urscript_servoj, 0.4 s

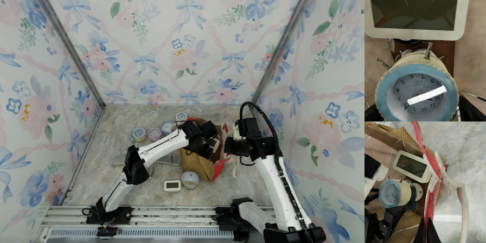R joints 8 61 71 -70 -6 19, 241 -255 246, 47 17 -87, -10 -96 -25, 3. L joints -60 134 137 -78 0 -30, 261 -130 145, 12 -21 -97, -50 -86 12, 91. Camera -120 -42 884, 63 0 -78, 0 -100 0
servoj([0.1384, 1.0689, 1.2463, -1.2285, -0.1035, 0.3240]) # right
rq_move(246) # right
servoj([-1.0400, 2.3442, 2.3980, -1.3678, -0.0071, -0.5237]) # left
rq_move(2) # left

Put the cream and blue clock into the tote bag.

rq_move(255) # right
servoj([-1.0310, 2.2130, 2.4101, -1.2690, -0.0093, -0.5273]) # left
rq_move(0) # left
